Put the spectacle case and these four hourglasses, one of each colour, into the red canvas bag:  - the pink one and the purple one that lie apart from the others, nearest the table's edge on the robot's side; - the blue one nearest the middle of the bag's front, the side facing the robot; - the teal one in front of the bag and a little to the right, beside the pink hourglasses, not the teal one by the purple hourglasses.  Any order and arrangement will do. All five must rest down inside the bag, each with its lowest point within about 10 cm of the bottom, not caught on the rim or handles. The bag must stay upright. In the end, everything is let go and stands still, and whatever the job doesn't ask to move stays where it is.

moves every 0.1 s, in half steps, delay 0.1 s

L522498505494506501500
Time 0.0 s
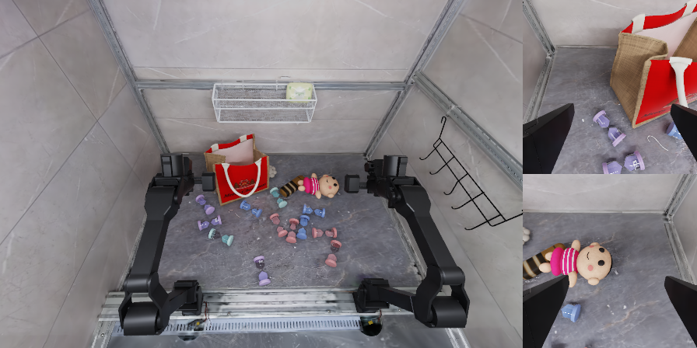C550 R599652374502567574600498499086 L443648372498563578600500502086

L544496510490514500500
L577494513484524500500
L596492511480530502500
L617494505476536504500
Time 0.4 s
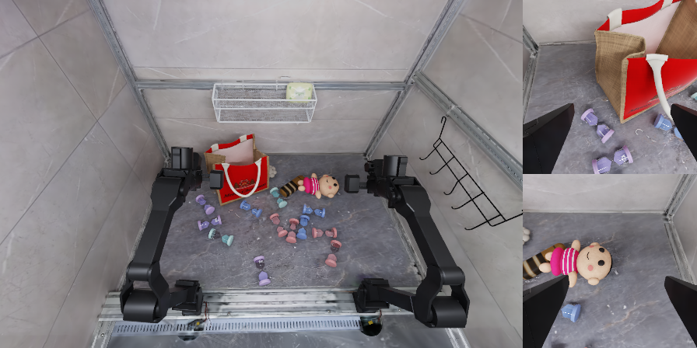C550 R599652374502567574600498499086 L457648374509571570599500488086

L621498498475536505500
L622502486475536505500
L621504478477536507500
L619506468477536509500
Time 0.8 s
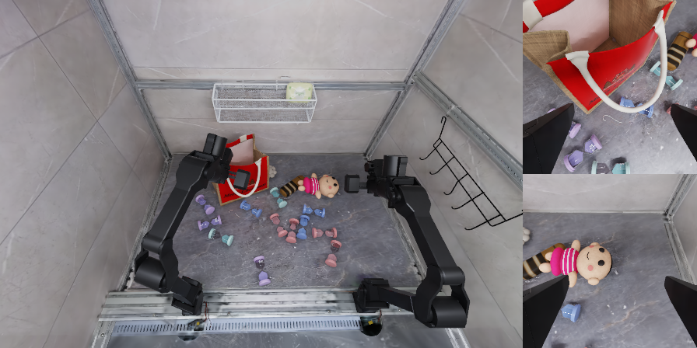C550 R599652374502567574600498499086 L481648372521582553593500463086

L617508461478536511500
L605510454480532512500
L592510451483530512500
L567508459488522508500
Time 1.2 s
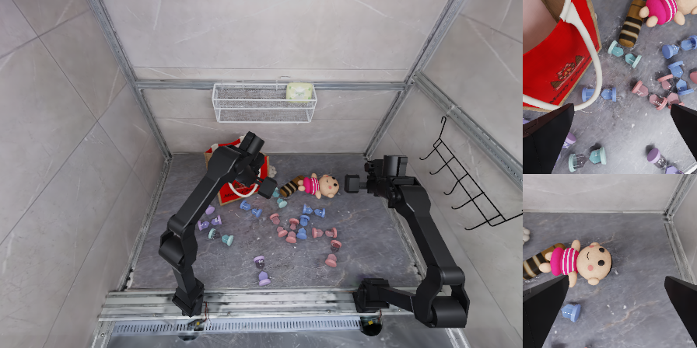C550 R599652374502567574600498499086 L503650362524591534582500442086

L545506470491516505500
L521502486496508502500
L507500495
hold
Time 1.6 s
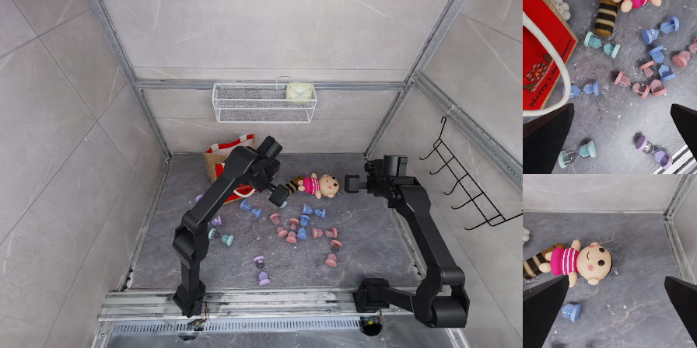C550 R599652374502567574600498499086 L509651359524593529578499437086

hold
hold
L506502508498486496500
L513508516495472491500
L523518526490452481500
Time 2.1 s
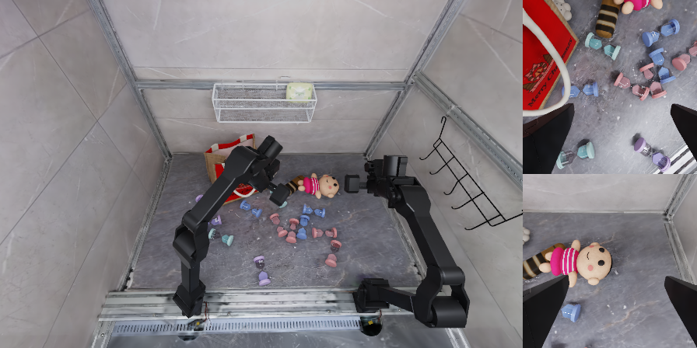C550 R599652374502567574600498499086 L510652360524592530583496444086

L529522534486440476500
L534528538483430473500
L534530538484428472500
L535530536484426469500
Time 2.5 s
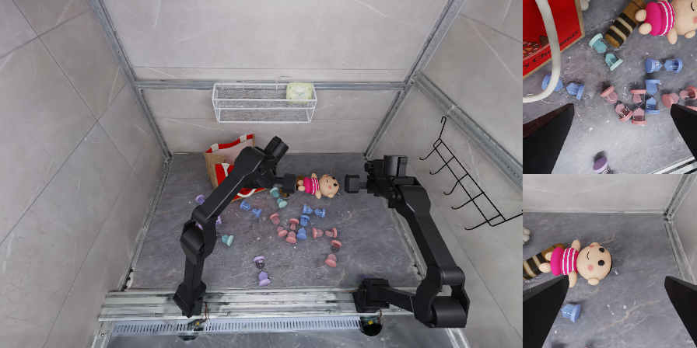C550 R599652374502567574600498499086 L516658367525591532597478488086

L537530537484426469500
L535532536482428468500
L533534535482428468500
L533536535482428468500
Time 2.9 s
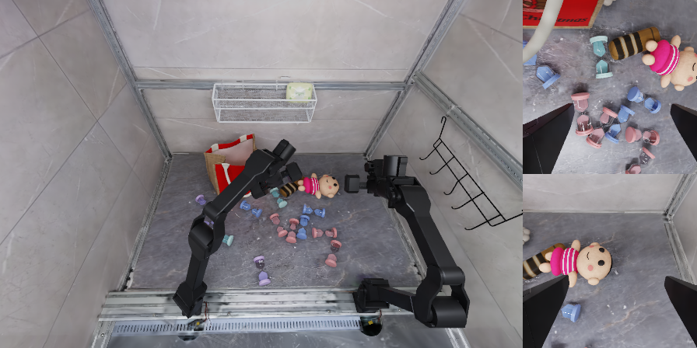C550 R599652374502567574600498499086 L523665374526590536583460540086

L533536535482428468500
L532536534484428466500
L532536534482428465500
L530538532482428465500
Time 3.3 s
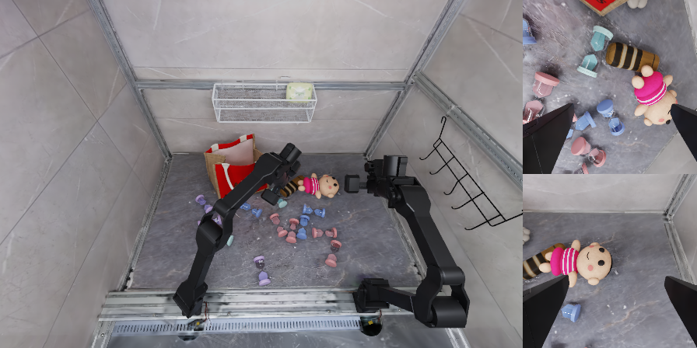C550 R599652374502567574600498499086 L530672380525588539542453578086

L529540531482430465500
L528540533483430463500
L523546535483428463500
L517550537484428466500
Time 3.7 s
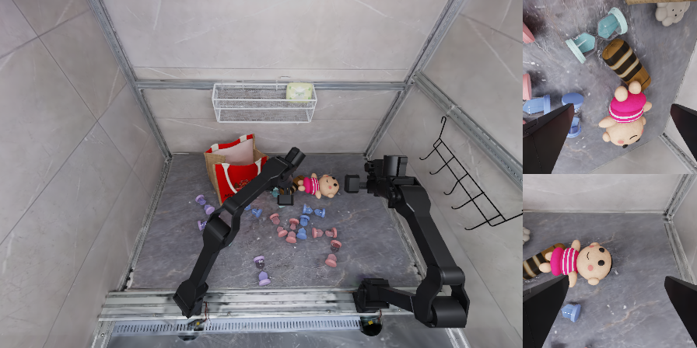C550 R599652374502567574600498499086 L535681387525587543487459590086

L512554539484428466500
L503554541487432469500
L498554540487436471500
L495544532491452480500
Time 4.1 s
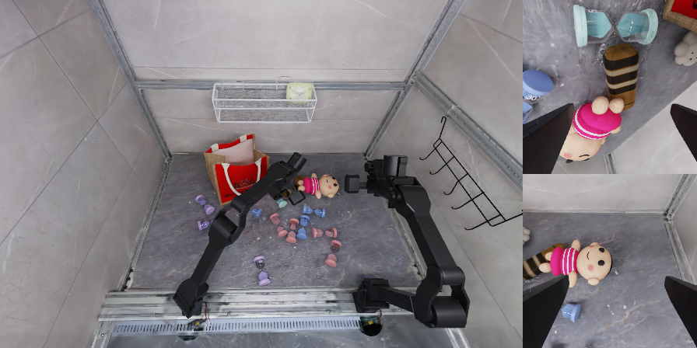C550 R599652374502567574600498499086 L536692394521586546439474575086

L494534523494466485500
L498514512499484492500
L500506503500494497500
hold
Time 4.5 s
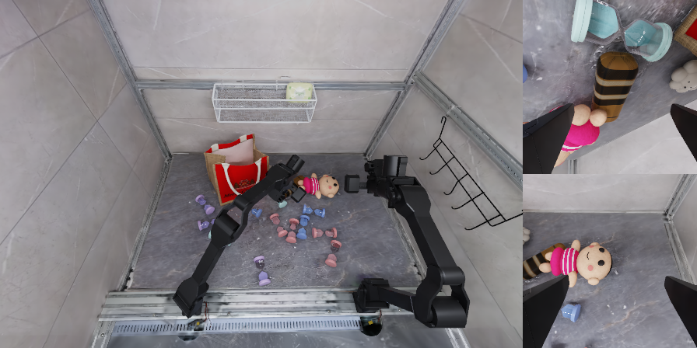C550 R599652374502567574600498499086 L535696397519586548426480565086

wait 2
L503516505
L507532511498502499500
L509548515
L509558518
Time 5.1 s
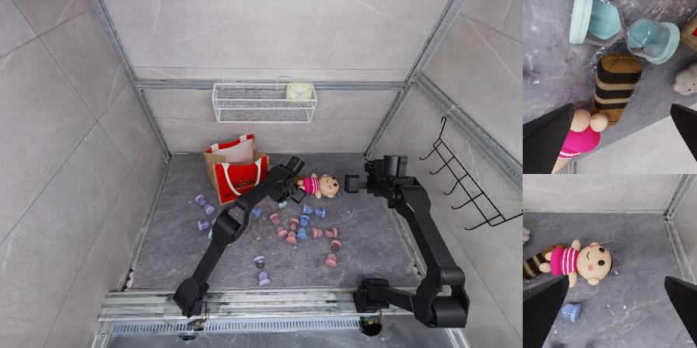C550 R599652374502567574600498499086 L536702399519586547427481565086

L506558518
L503554518
L501540514
L501528508
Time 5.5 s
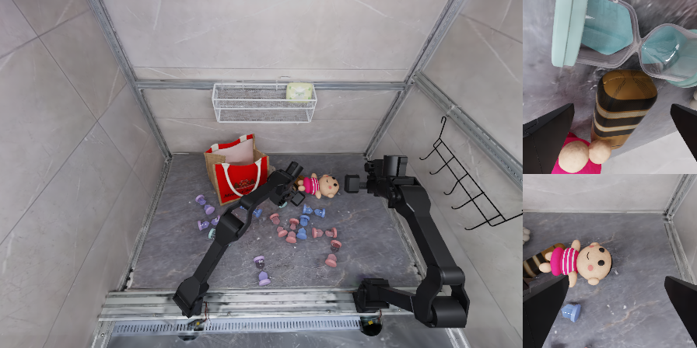C550 R599652374502567574600498499086 L537712402519586547427481565086

L500514503500502500460
L500506500500502500460
L500500500500500500460
L500500500500500500460
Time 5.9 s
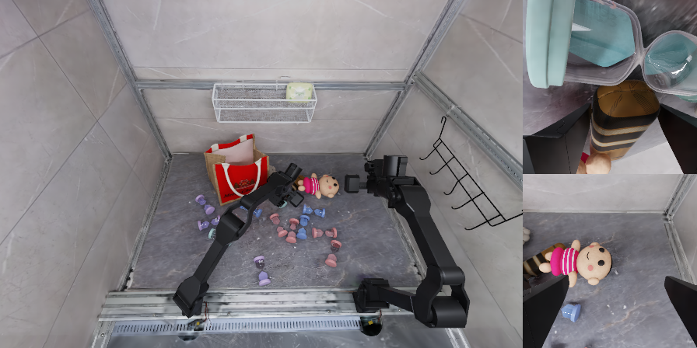C550 R599652374502567574600498499086 L537714402520586547427481566054

L500500500500500500460
L500500500500500500460
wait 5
L499500502508492506490
L496498505514484511490
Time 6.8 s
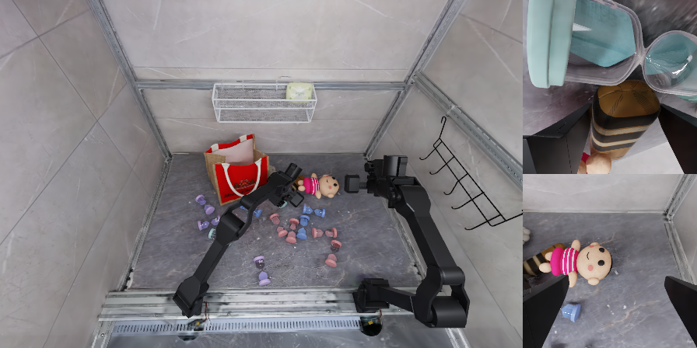C550 R599652374502567574600498499086 L537714402518586548427479565054

L489458507521478512490
L482420509526476509490
L499382507528484497490
L518366500526496487490
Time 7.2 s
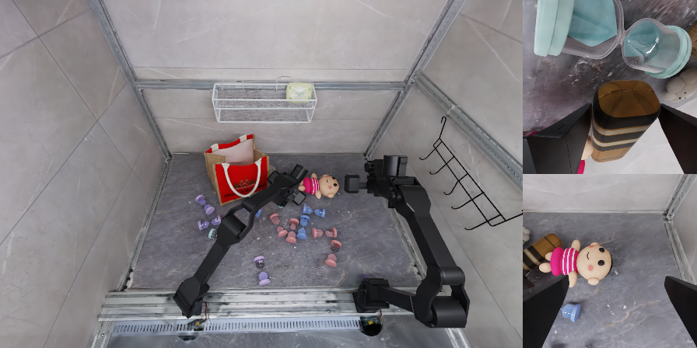C550 R599652374502567574600498499086 L535701404505577564420464549054

L528366491521506484490
L530368486521508484490
L526368480521512486490
L525368476523514488490
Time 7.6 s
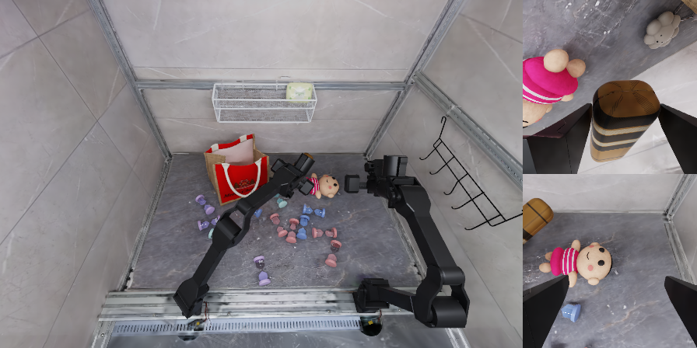C550 R599652374502567574600498499086 L541679403515567572419467548054

L517366475527518496490
L510364475530520501490
L485368483533524519490
L464370491538526533490
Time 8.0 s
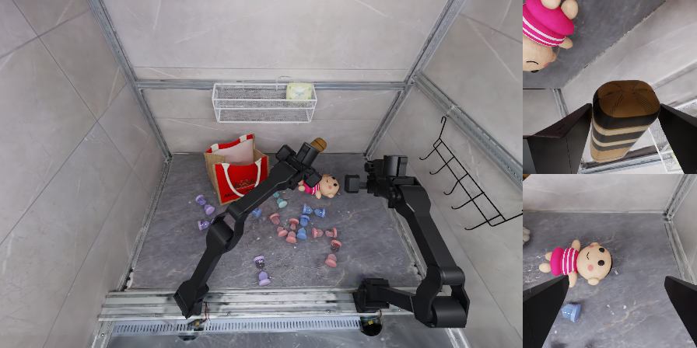C550 R599652374502567574600498499086 L544649398528551581428456553054

L442392505538526552490
L429412514538524564490
L425436519534522572490
L424450523532520575490
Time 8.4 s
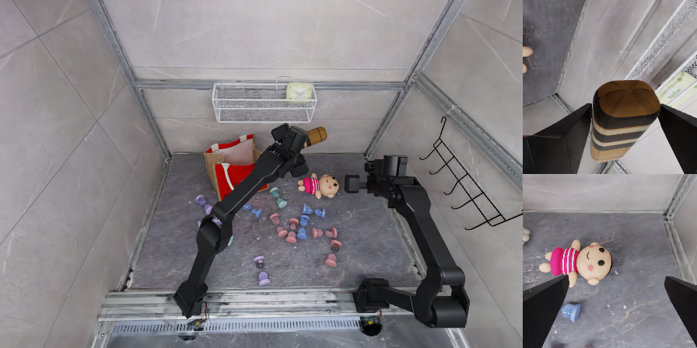C550 R599652374502567574600498499086 L531631401526541587465420548054

L424460523528518577490
L425464522527516578490
L425468522524516579490
L425472522521514579490
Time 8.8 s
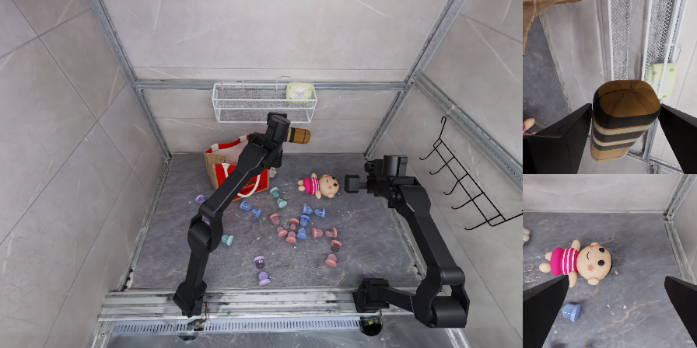C550 R599652374502567574600498499086 L516624406518537591518408534054

L425478519517514581490
L425482519513514583490
L426488518508512582490
L428492519507512580490
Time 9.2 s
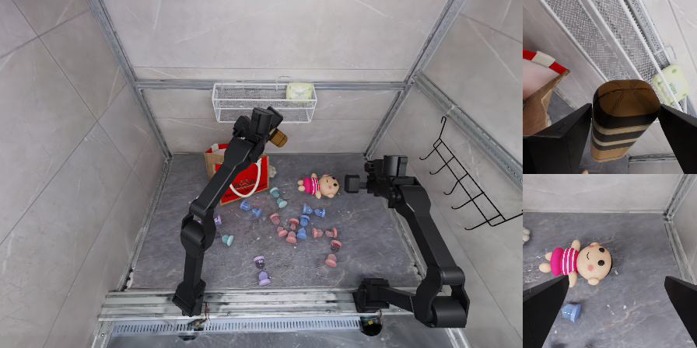C550 R599652374502567574600498499086 L501621411509536593569431521054

L435502517502514577490
L441508516499514574490
L456512513497512557490
L470512512496510540490
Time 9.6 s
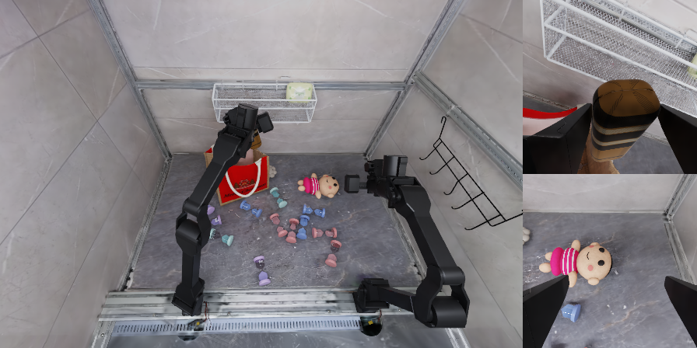C550 R599652374502567574600498499086 L489622415500538592595472511054

L488504506498506519490
L496498502
L500496500
hold
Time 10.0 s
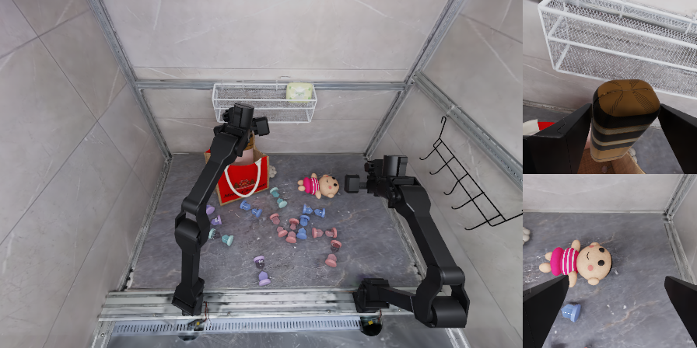C550 R599652374502567574600498499086 L487623415500540592598480509054

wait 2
L491508505497504513490
L484520510494508526490
L486550520485518534490
L491574526479522535490
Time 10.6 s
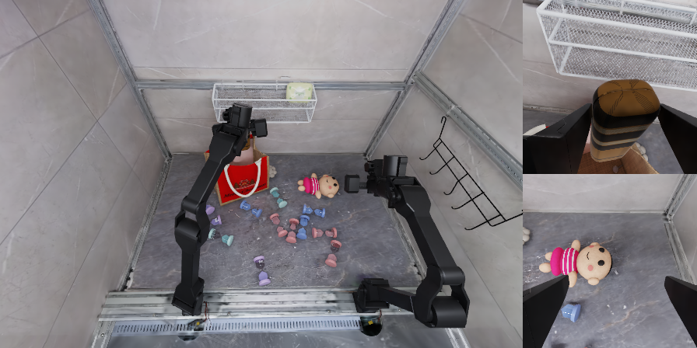C550 R599652374502567574600498499086 L484627417499543590600494504054

L499590527475524524490
L501598527475522515490
L501598521473518504490
L497602516470514499490
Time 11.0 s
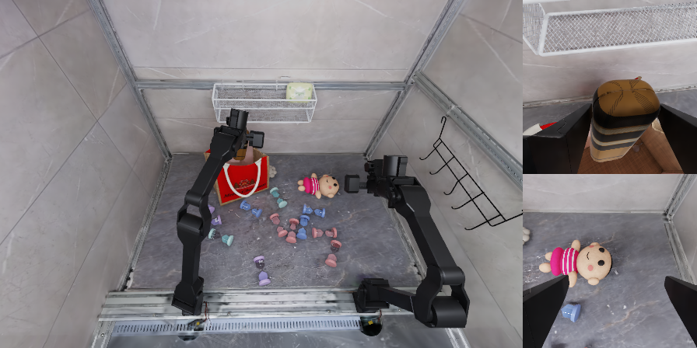C550 R599652374502567574600498499086 L484646422508559580599504487054

L490588512474510494490
L487580510477508494490
L487556507482504493490
L486542504487502494490
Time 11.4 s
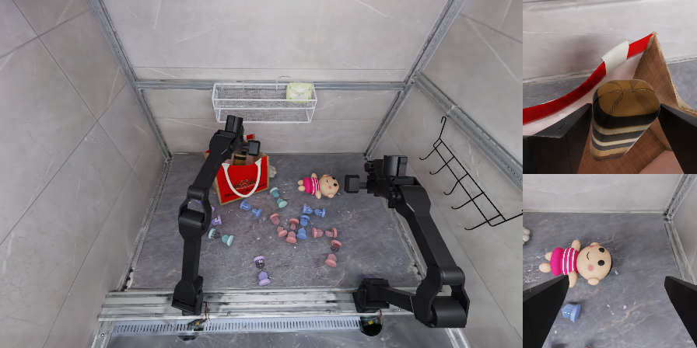C550 R599652374502567574600498499086 L482661424514570570599498483054

L493522502494502498519
L497506500497502500519
L503500500500500500518
hold
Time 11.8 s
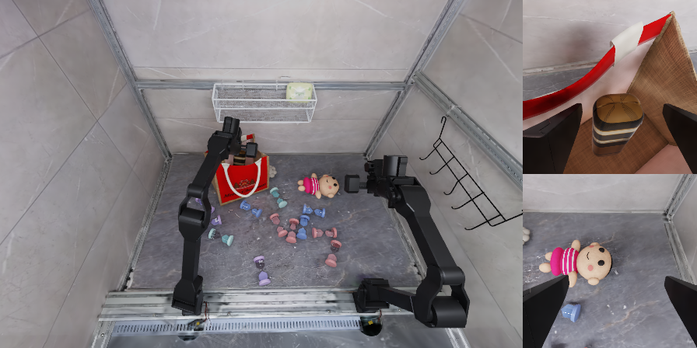C550 R599652374502567574600498499086 L480664424515573567598495482074

hold
hold
hold
hold
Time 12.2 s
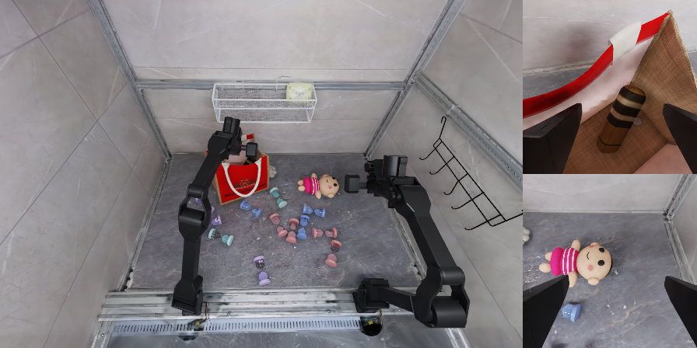C550 R599652374502567574600498499086 L481664424515573567598495482072

hold
hold
hold
hold
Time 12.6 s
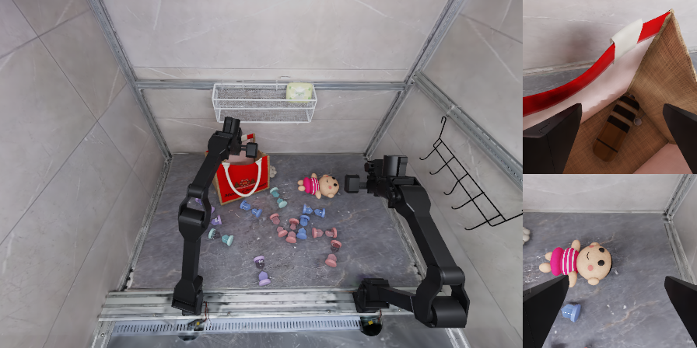C550 R599652374502567574600498499086 L481664424515573567598496482072

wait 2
L511478496507506503490
L525458492512512507490
L551428482520522514500
L570412474529530518500
L596428465530546530500
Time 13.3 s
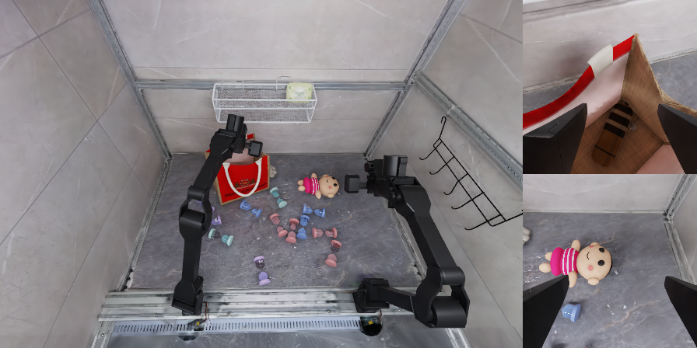C550 R599652374502567574600498499086 L490652421520565573595506469063

L614452458527556540500
L613492456520558552500
L605518454516558557500
L588544458512558561500
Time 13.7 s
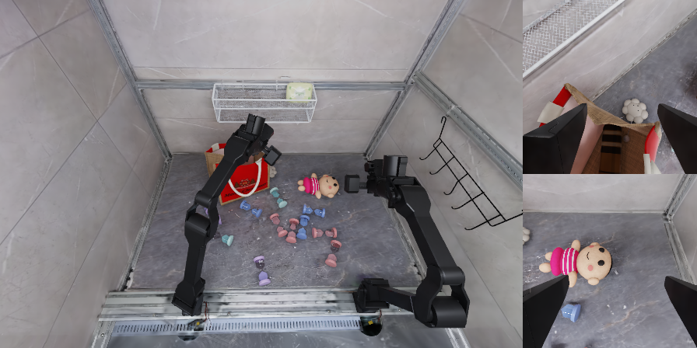C550 R599652374502567574600498499086 L512648412530562572567540438063

L576560461508556566500
L560574461505552566500
L551580459504552568500
L540586460500552567500
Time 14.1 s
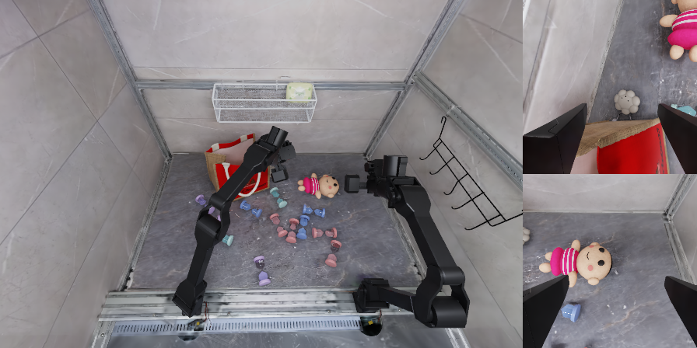C550 R599652374502567574600498499086 L524659405528571564522560423063

L533590460496552569500
L525590456494552567500
L519586454494554567500
L512584453493556566500
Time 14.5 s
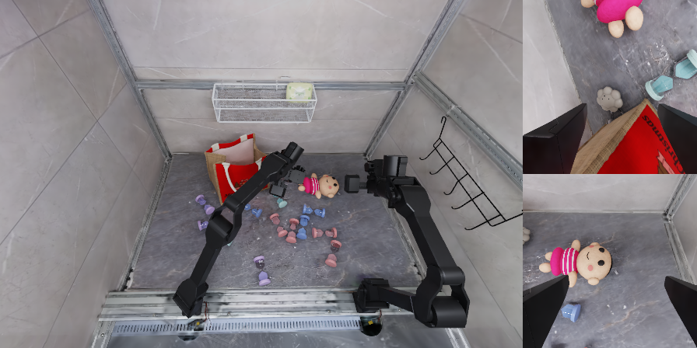C550 R599652374502567574600498499086 L530679394513584552458552426063

L511582452491556565500
L507572454489554561500
L503566456487550557500
L502546466490538541500
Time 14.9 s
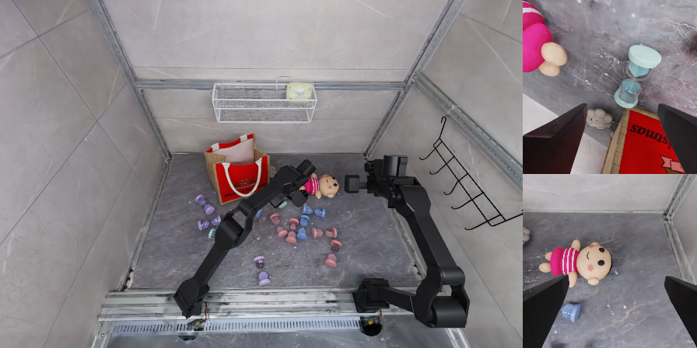C550 R599652374502567574600498499086 L532693385497590544420524445063

L501532477493528528500
L499516489496514515500
L500506497499506504500
hold
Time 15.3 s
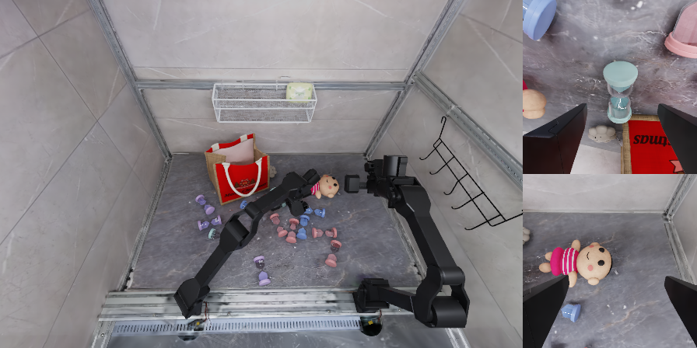C550 R599652374502567574600498499086 L531699381488590541409507459063

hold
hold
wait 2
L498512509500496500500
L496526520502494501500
